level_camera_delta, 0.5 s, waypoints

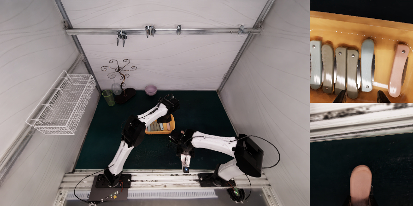R 189 828 249, 8 99 -7, -99 9 13, 20. L 52 796 491, -13 97 23, 98 9 17, 38. Camera 879, 0 77 64, 100 0 0

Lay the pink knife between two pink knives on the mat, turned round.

R496530503501501501517 L504561503500500500501
